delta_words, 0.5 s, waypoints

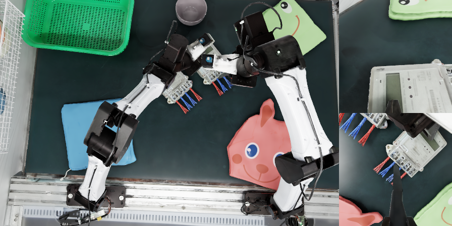R 189 730 223, -10 98 16, 14 -15 98, 18. L 114 877 331, 69 57 45, 54 1 -84, 0. Camera 940, 0 99 13, 100 0 0

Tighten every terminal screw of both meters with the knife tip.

R left 1 up 6 away 8 tipaway 2 ccw 1 close 18 L left 3 down 10 near 5 tipnear 2 tipleft 1
